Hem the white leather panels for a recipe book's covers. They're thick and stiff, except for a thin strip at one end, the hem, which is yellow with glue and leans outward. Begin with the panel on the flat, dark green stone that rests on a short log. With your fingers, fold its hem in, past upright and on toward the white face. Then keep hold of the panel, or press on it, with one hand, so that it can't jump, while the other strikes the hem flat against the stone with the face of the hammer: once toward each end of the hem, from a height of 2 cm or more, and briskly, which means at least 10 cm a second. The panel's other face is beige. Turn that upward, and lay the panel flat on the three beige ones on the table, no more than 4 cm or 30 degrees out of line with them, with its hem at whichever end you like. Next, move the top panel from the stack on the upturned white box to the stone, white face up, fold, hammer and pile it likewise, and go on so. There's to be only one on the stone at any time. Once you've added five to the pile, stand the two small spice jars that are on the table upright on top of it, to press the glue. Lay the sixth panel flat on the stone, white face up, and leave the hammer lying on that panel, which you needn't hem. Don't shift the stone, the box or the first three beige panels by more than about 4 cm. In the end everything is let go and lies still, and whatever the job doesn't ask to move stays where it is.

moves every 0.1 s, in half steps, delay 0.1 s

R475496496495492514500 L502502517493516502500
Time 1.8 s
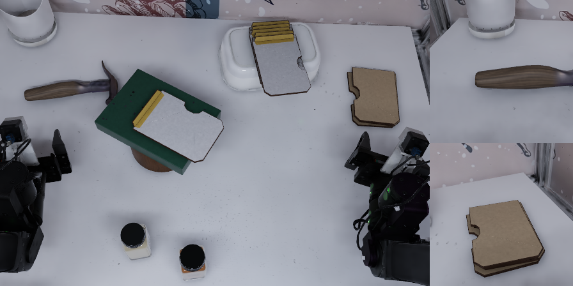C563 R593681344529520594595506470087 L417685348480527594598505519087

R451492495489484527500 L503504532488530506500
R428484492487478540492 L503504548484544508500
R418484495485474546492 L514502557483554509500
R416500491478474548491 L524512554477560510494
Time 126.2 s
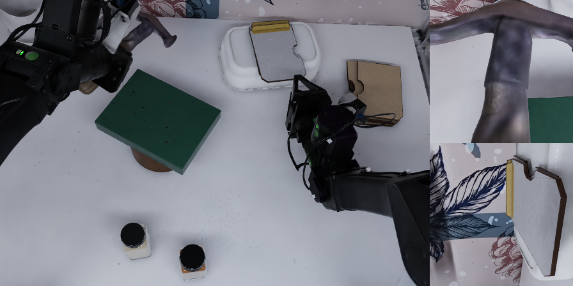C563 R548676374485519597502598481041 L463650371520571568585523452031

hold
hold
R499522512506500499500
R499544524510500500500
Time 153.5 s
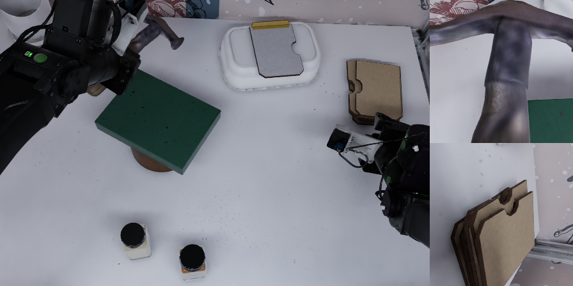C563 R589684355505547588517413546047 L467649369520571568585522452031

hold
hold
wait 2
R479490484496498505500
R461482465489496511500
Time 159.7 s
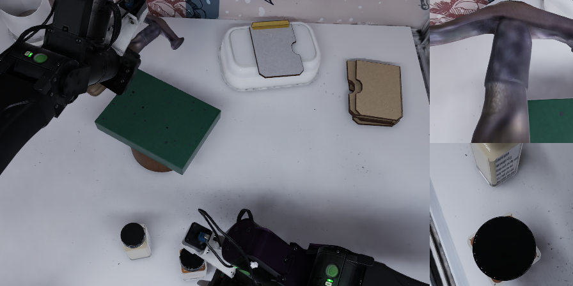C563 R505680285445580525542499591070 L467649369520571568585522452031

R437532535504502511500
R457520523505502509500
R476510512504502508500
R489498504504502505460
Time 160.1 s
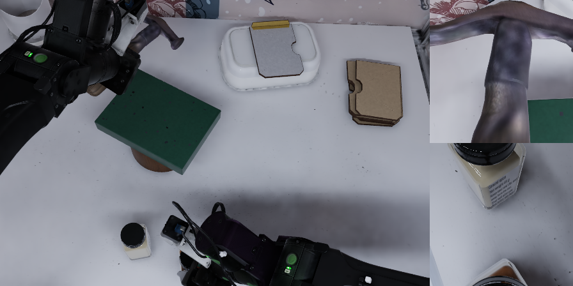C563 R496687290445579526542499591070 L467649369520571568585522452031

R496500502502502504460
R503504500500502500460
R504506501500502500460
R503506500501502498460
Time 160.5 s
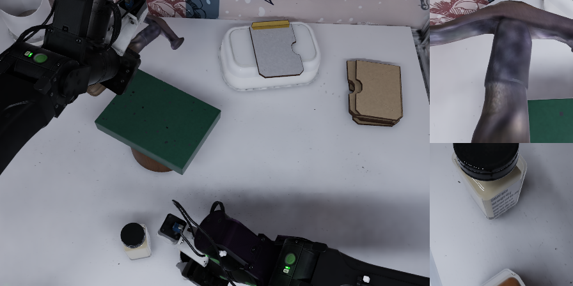C563 R495686290443578526542500591045 L467649369520571568585522452031

R503506500501502498460
R503506500
R506506502
R504504501
R504506501
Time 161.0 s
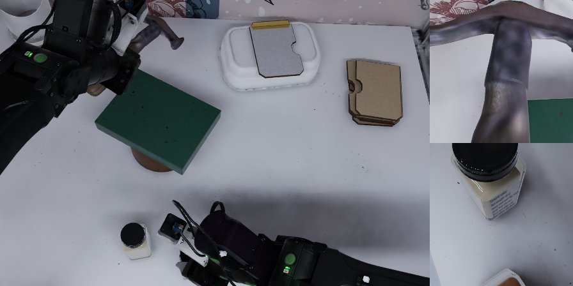C563 R494686290443577527542500591045 L467649369520571568585522452031

R506478499
R506450499
R530418523498508499490
R547388547500514503490
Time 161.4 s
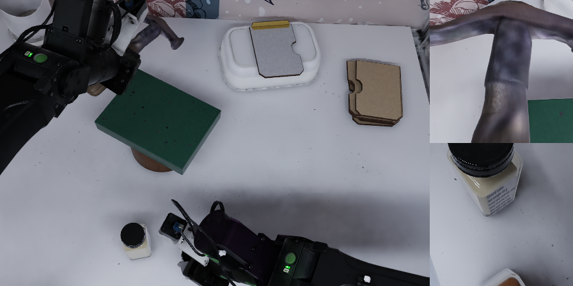C563 R496685290445579527543499590045 L467649369520571568585522452031

R558380565502518507490
R562392563501516506490
R560430549499512502490
R558456542497510500490
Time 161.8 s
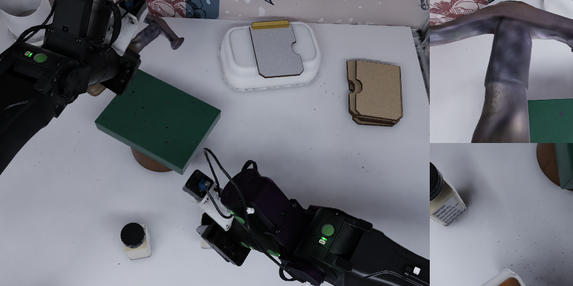C563 R505671303448578536556498583045 L467649369520571568585522452031

R557470541499510502490
R553468546501510506490
R548462549504510508490
R545460553505510509490
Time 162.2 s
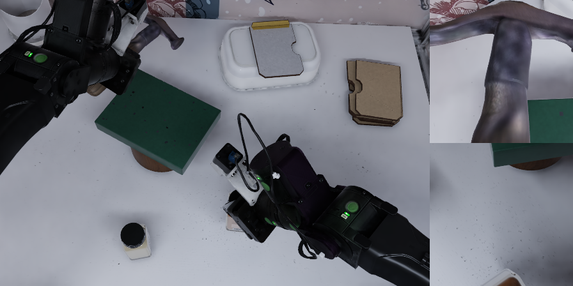C563 R517671311456580540566499575045 L467649369520571568585522452031

R544460551505510509490
R543458556505510509490
R542460557507510511490
R540462559507510508490
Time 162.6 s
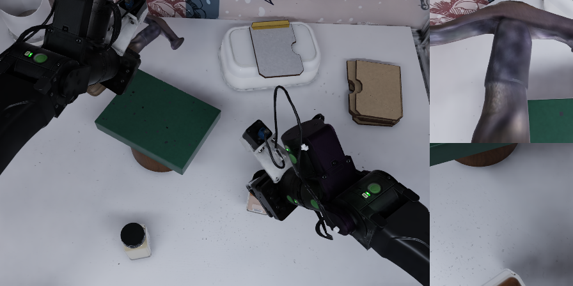C563 R527670320461580545574499567045 L467649369520571568585522452031

R539468561507510508490
R539468563507510508490
R540466566507510508490
R540464569508510509490
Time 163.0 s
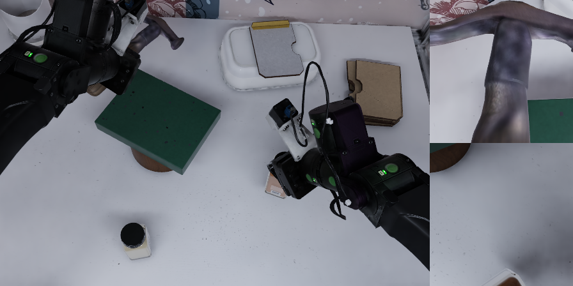C563 R537670329467581549582499557045 L467649369520571568585522452031

R539462571509510507490
R539462571511510509490
R541462572511510509490
R541462575512510507490
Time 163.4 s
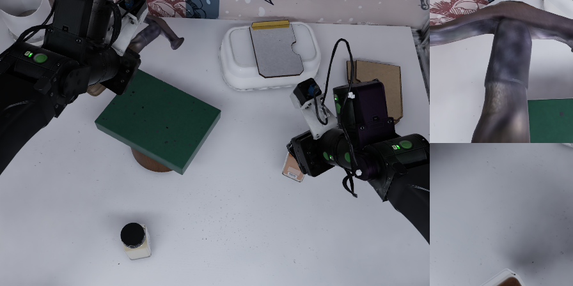C563 R547670339473581551588499547045 L467649369520571568585522452031

R543462576512510507490
R543462576512512507490
R544462577512512507490
R544462577512512507490
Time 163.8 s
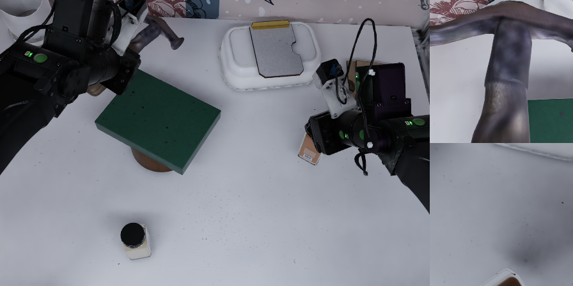C563 R556670347478581554592499539045 L467649369520571568585522452031

R546462578512514507490
R547462577514514505490
R548464578514514505490
R551464578512516504490
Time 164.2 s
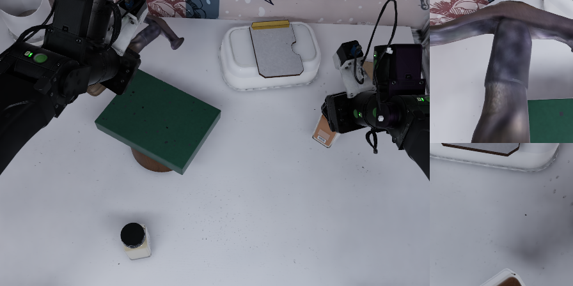C563 R566670358484581557596499528045 L467649369520571568585522452031

R554464580512518504490
R556464578512520504490
R558468575510520503490
R559468574509522502490
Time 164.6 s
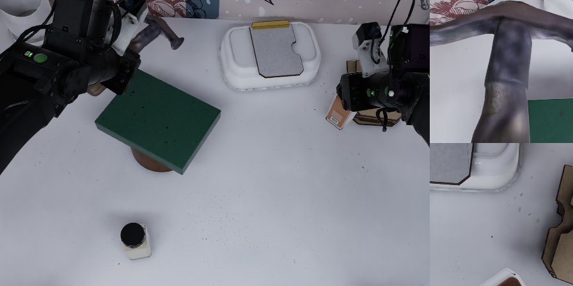C563 R575670369490580559598499518045 L467649369520571568585522452031

R562470573509522502490
R562472571506522502490
R563476566506522502490
R563476566506522502490
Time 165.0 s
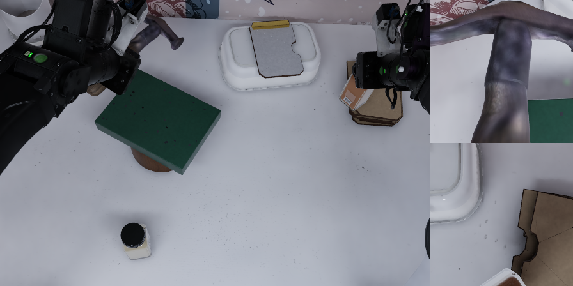C563 R585669380497579561600499506045 L467649369520571568585522452031

R562480563503522502490
R564482562503522502490
R559488558503522502490
R552496548503518502490
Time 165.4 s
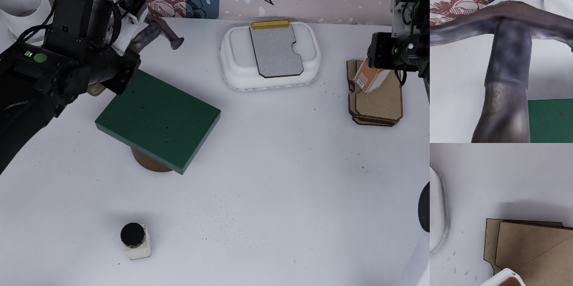C563 R595669391504578562600499495045 L467649369520571568585522452031

R542498537503516502490
R527492524503510502490
R521488522504508501490
R520482523504508501490
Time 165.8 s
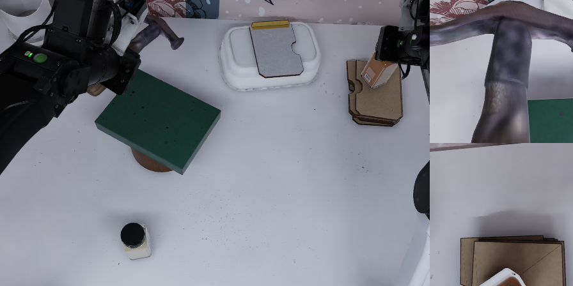C563 R601672396508579560599499487045 L467649369520571568585522452031

R522480527507508501490
R523484523506508499490
R522488517504508501490
R521488519504506501490
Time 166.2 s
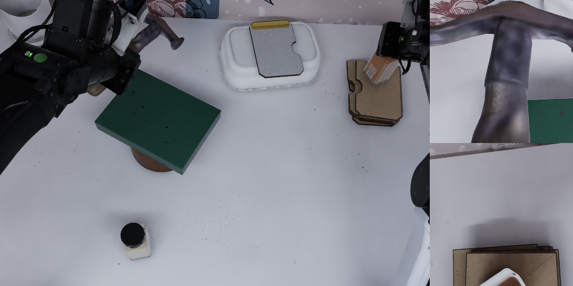C563 R603673399511579560599499484045 L467649369520571568585522452031

R520484520504506501490
R518484519504506501490
R515482514504504501490
R509482507
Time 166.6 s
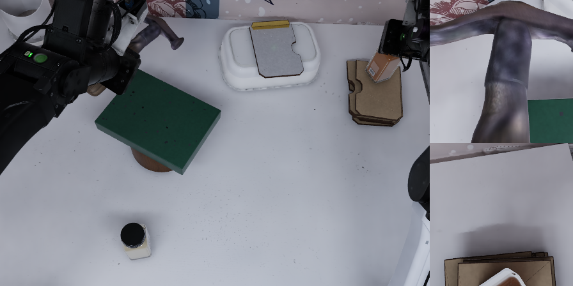C563 R605674401512579560598499481045 L467649369520571568585522452031

R508480506
R508480506
R508480506
R508480506506500499490
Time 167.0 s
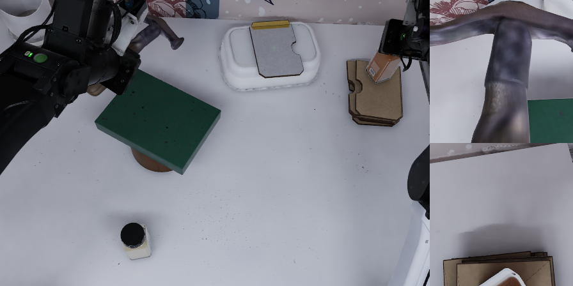C563 R605674401512579560598499481045 L467649369520571568585522452031

R505482506
R502488504
R499490504
R498494503
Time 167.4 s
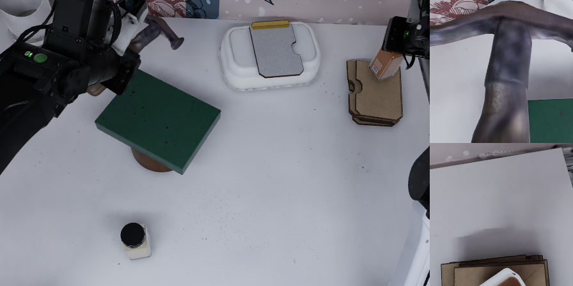C563 R606672401513578561598499480045 L467649369520571568585522452031

R498498503
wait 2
R499512494
R500524487
R501532486
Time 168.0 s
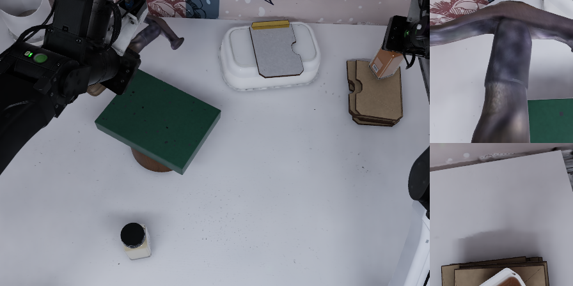C563 R606673402513578561598499480045 L467649369520571568585522452031

R501522486
R501520488
R501520488
R501520488
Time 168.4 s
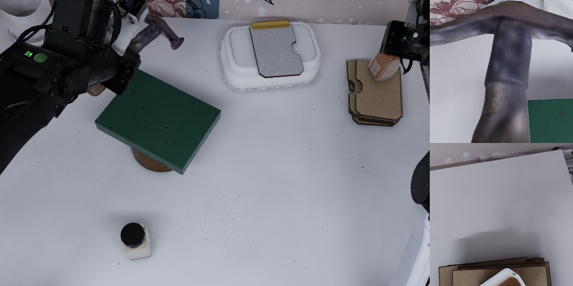C563 R606674401513577563598499480045 L467649369520571568585522452031

R501520488
R501520488
R501520488496500502517
R501520488496500502517
R500520490494500501515
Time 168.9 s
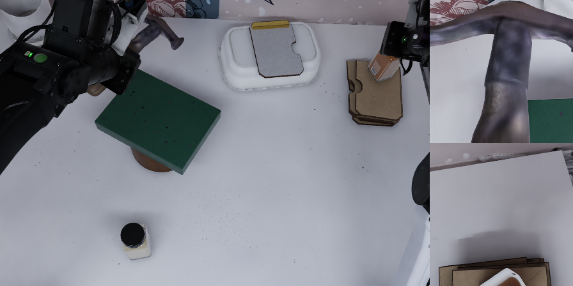C563 R606675401513576563598500480052 L467649369520571568585522452031

R498508493
R496500495
R496500495
R496498495497500500506
R498496496497500500506
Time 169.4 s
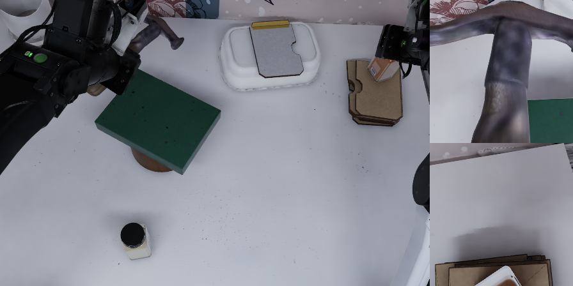C563 R607677400512577563598500480061 L467649369520571568585522452031

R498462496
R497428500
R479418488503494500500
R459442468500486500500
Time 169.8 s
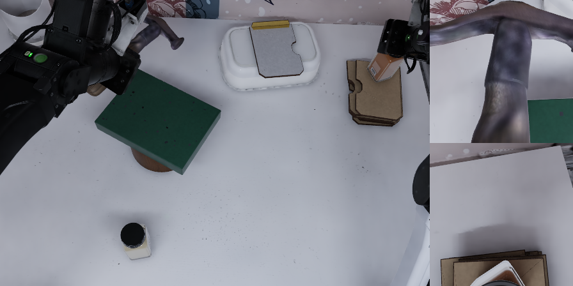C563 R607669400513577563598500480066 L467649369520571568585522452031

R440488444492482501500
R426490438494478501500
R416478445503474500500
R416470455510472500500
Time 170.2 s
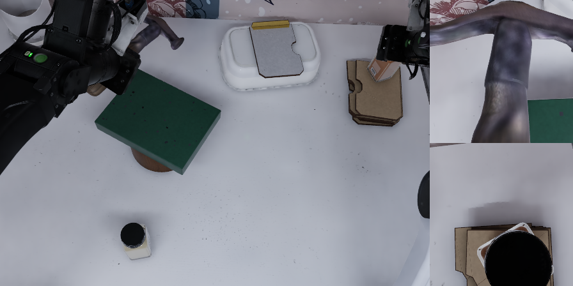C563 R601669390509581558599499486066 L467649369520571568585522452031

R419470460513472500500
R423476463512474501500
R421480462512474501500
R421482462512474501500
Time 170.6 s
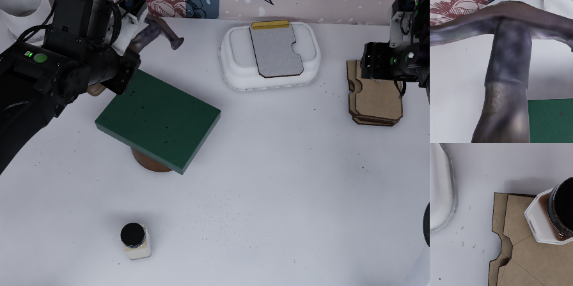C563 R589668381502581559600499498066 L467649369520571568585522452031

R421482459512474501500
R422480460513474503500
R421482459512474504500
R421484459510474503500
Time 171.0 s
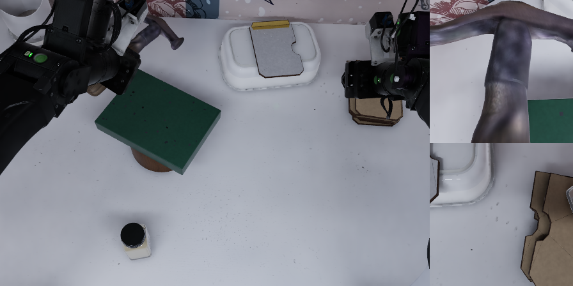C563 R579669372495581559599499510066 L467649369520571568585522452031

R421486459510474503500
R420488456509474505500
R421488454508474503500
R421488454508474503500
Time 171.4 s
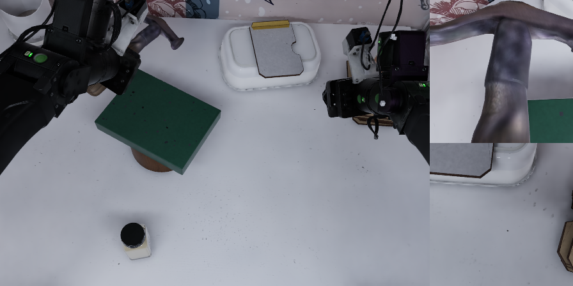C563 R568669363487580559597499522066 L467649369520571568585522452031

R421490454508474503500
R422494450508474503500
R422494450506476505500
R422492450506476505500
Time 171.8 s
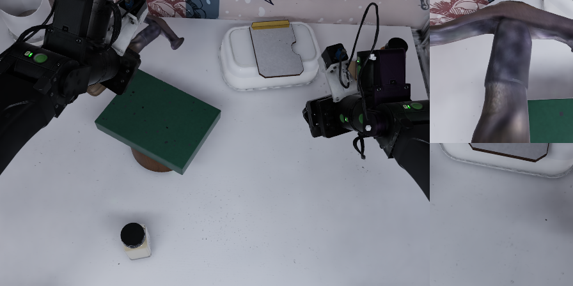C563 R557670354480580557594499534066 L467649369520571568585522452031

R424492451506476505500
R424494451506476505500
R425496450506476505500
R425496450505478506500
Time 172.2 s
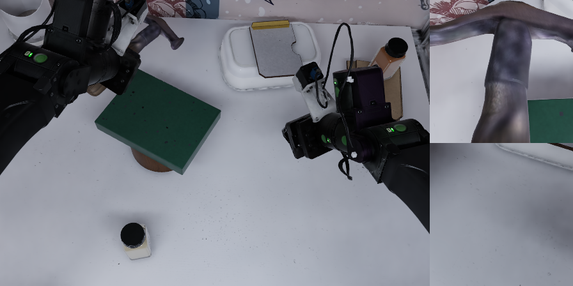C563 R546670345473579555589499546066 L467649369520571568585522452031

R425496450504478505500
R425496450504480505500
R428498449504480505500
R432500447504482505500
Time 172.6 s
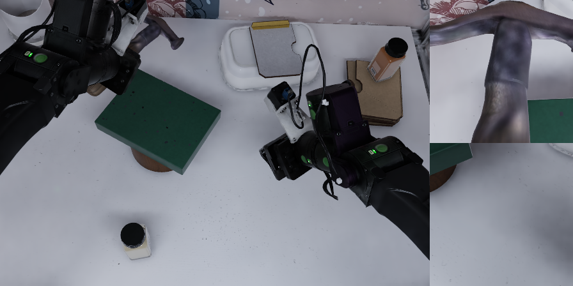C563 R534671336465579550581499558066 L467649369520571568585522452031

R432498450504484505500
R432498450504484505500
R431498452505484504500
R434500451503484502500
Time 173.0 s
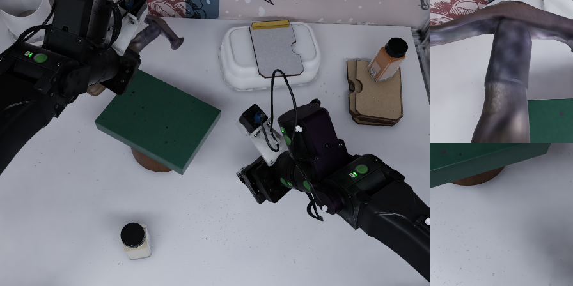C563 R523672326458579545573500568066 L467649369520571568585522452031

R434498451504486505500
R434498451504486505500
R434500451504486505500
R432498450504486505500
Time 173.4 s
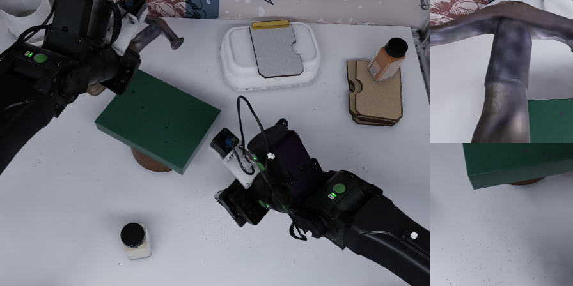C563 R512673316453579540564500576066 L467649369520571568585522452031

R431500452502486504500
R431504452502486504500
R430508453500486503500
R429508455500486503500
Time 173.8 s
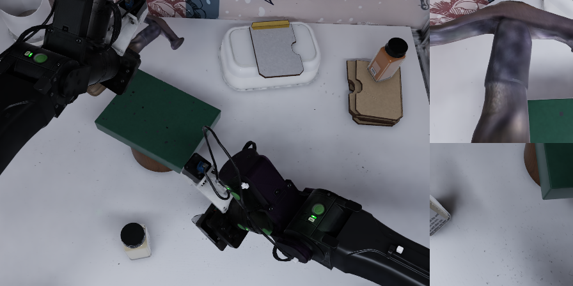C563 R503673308449578535556499583066 L467649369520571568585522452031

R450502474502492504500
R449494478504494505505
R448488482502494507505
R443488476502492507500
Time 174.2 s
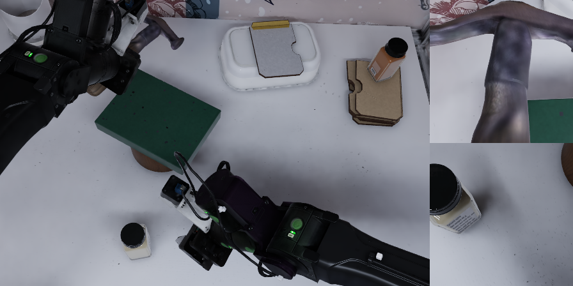C563 R496676300447579530548499588069 L467649369520571568585522452031

R454488487502496507500
R462488491502498507500
R462486493502498507500
R462488491502498507500
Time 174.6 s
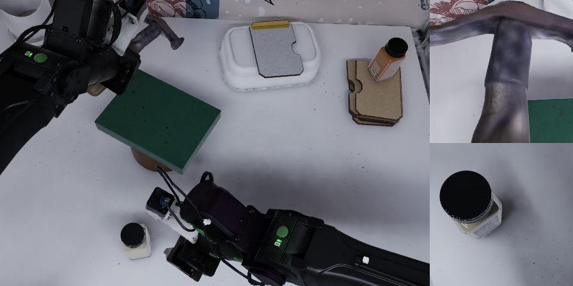C563 R491676296446580527544499590070 L467649369520571568585522452031

R462488491502498507500
R465488493502498507500
R466488494502498507500
R466488494502498507500
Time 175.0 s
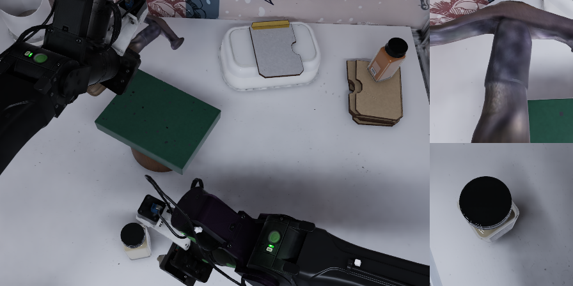C563 R488677294445580525541499591070 L467649369520571568585522452031

R466488494502498507500
R471488498502500507500
R476486502502502507500
R479486504502502507500
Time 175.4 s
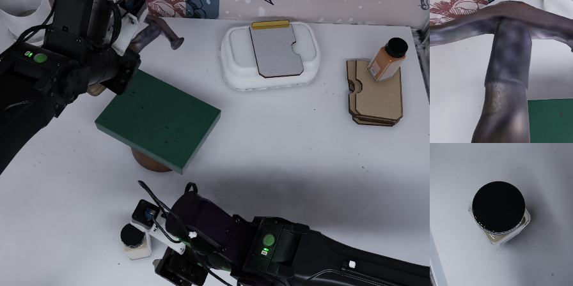C563 R486677292444579524539499592070 L467649369520571568585522452031

R479486504501502506500
R479486504501502506500
R479488504501502506500
R483492502
R490496500
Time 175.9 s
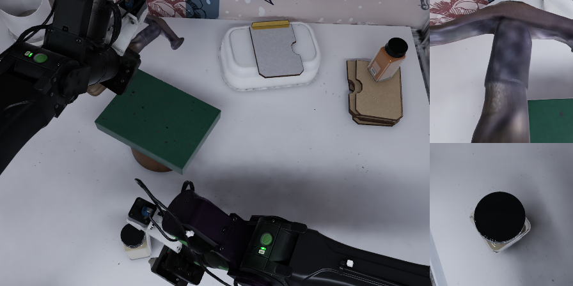C563 R485676293443578525540500592070 L467649369520571568585522452031

R494496501
R498498503
hold
hold
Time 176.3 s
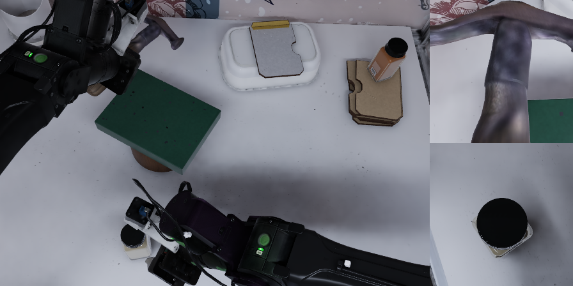C563 R484675293442578525540500592070 L467649369520571568585522452031

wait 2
R477512513
R453526525
R436538534
R432540536
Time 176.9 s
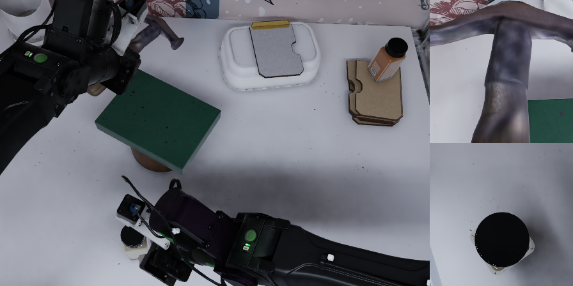C563 R479678295443578525540500592070 L467649369520571568585522452031

R440540532
R445540528504502505500
R465528519
R483514512
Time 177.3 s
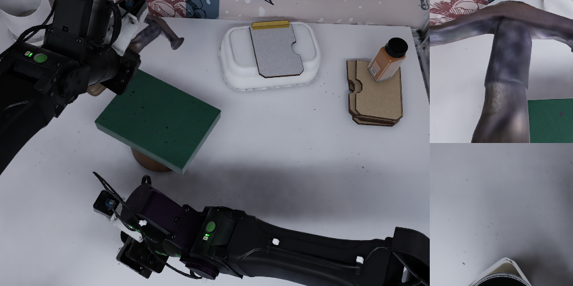C563 R470686299444579525540500591070 L467649369520571568585522452031

R494496508502500504460
R495492506502500504460
R499496504500500503460
R502498504500500500460
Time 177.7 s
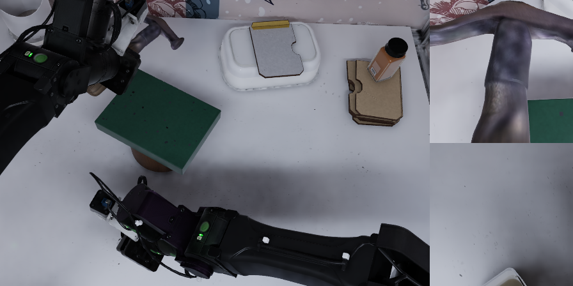C563 R468687300443578526541500591042 L467649369520571568585522452031

R500498503500500500460
R500498500500500500460
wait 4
R500470500
R500442500
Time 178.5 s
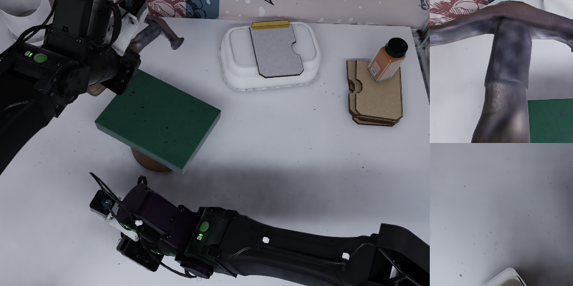C563 R468687300443578525541500591042 L467649369520571568585522452031

R531414512502506501490
R564392525502514504490
R591390530502520504490
R597396535502524504490
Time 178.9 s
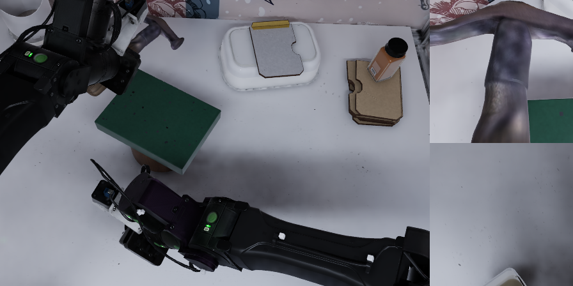C563 R473678302445579527543500590042 L467649369520571568585522452031

R594428529500524503490
R589458526500524500490
R590480524500524500490
R594496522498524499490
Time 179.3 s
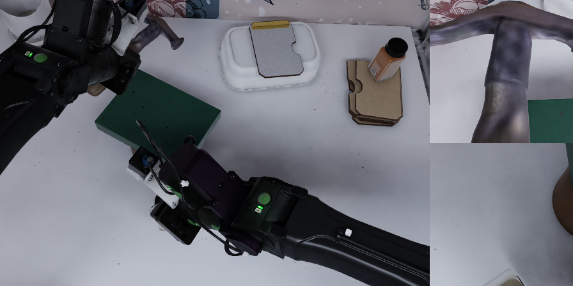C563 R486666308447577535554500584042 L467649369520571568585522452031

R594502522498524499490
R592498525500524500490
R589494526502524501490
R589494526502524501490
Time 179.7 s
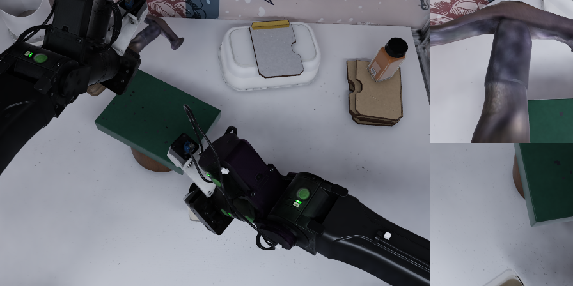C563 R500667313453578540564500577042 L467649369520571568585522452031

R586496526502524501490
R585498528502522501490
R584500529502522501490
R582500528502520501490
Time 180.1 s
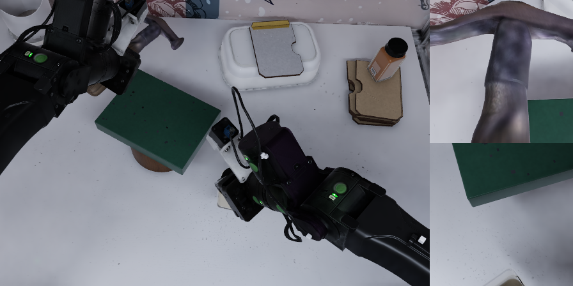C563 R514666319459578547575500566042 L467649369520571568585522452031

R579498528502518501490
R575498530502518501490
R572500531500516503490
R570502531500514503490
